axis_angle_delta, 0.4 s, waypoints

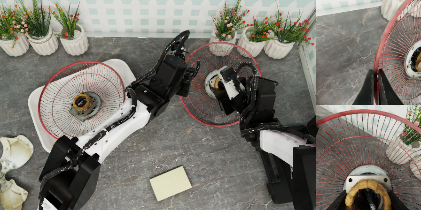R 513 -227 86, 82 34 -45, 48 -84 24, 58. L 541 -96 111, 71 -39 -59, -39 -91 13, 6. Camera 72 1 867, 43 -3 -90, -2 -100 2

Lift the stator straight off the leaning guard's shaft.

right position: -2.5 -1.2 2.5; rotation: 0.05 1.00 -0.06 2.5; gripper: 4.5
left gripper: 0.3
